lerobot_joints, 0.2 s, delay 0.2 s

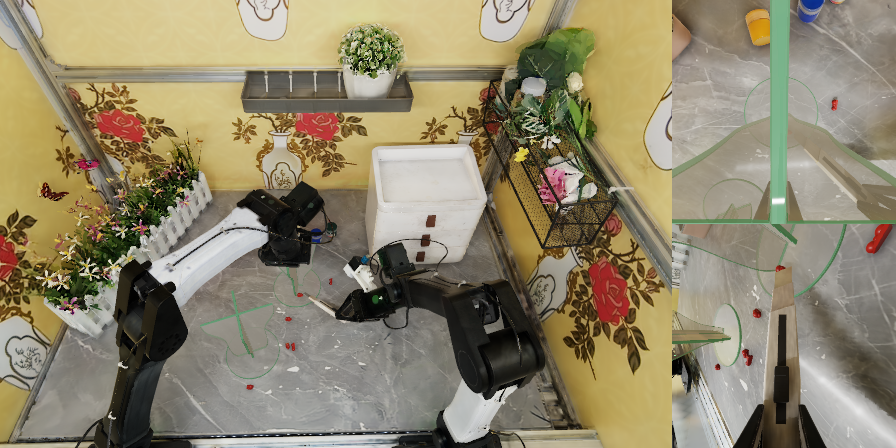R joints 16 97 48 -19 -44 6, 284 -104 64, 5 74 -67, 36 -64 -68, 25. L joints -42 124 119 -72 -9 -36, 374 16 157, 27 -2 -96, -7 -100 0, 5. Camera -138 -71 894, 64 -2 -76, -2 -100 1
{"right_j1.pos": 15.8, "right_j2.pos": 97.2, "right_j3.pos": 47.7, "right_j4.pos": -19.3, "right_j5.pos": -44.3, "right_j6.pos": 5.9, "right_grip.pos": 26, "left_j1.pos": -41.6, "left_j2.pos": 124.0, "left_j3.pos": 118.7, "left_j4.pos": -72.1, "left_j5.pos": -9.0, "left_j6.pos": -35.7, "left_grip.pos": 5}

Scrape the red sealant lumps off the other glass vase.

{"right_j1.pos": 16.6, "right_j2.pos": 99.6, "right_j3.pos": 50.2, "right_j4.pos": -19.0, "right_j5.pos": -44.1, "right_j6.pos": 5.9, "right_grip.pos": 0, "left_j1.pos": -41.6, "left_j2.pos": 124.0, "left_j3.pos": 118.7, "left_j4.pos": -72.1, "left_j5.pos": -9.0, "left_j6.pos": -35.7, "left_grip.pos": 0}
